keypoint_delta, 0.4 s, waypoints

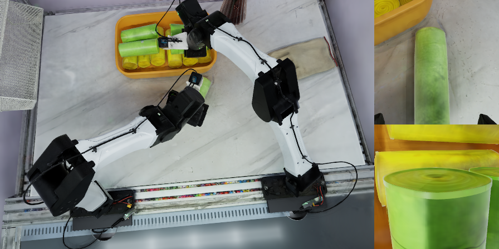R -1 823 541, -21 90 38, -7 -40 91, 41. L 6 810 326, 28 75 60, 91 -1 -42, 78. Camera 909, -1 95 30, 100 1 0

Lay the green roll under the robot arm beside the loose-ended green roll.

R498509504501506480500494513 L500500500504500498496500502
